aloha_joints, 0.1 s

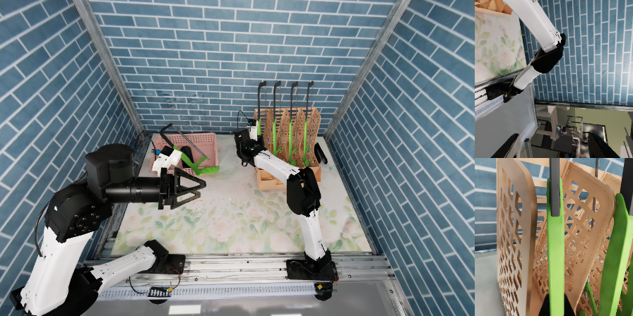R joints 36 127 107 -15 60 11, 539 -92 200, 84 -46 -29, -36 -87 34, 8. L joints -34 52 95 -66 40 -67, 89 116 456, 22 -93 -29, -7 -31 95, 59. Camera -148 34 882, 63 -2 -78, 3 -100 5
[-0.596, 0.899, 1.660, -1.149, 0.703, -1.170, 0.63, 0.626, 2.224, 1.868, -0.257, 1.052, 0.188, 0.08]

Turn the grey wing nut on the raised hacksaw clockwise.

[-0.596, 0.899, 1.660, -1.150, 0.704, -1.169, 0.64, 0.628, 2.256, 1.898, -0.343, 1.087, 0.214, 0.30]
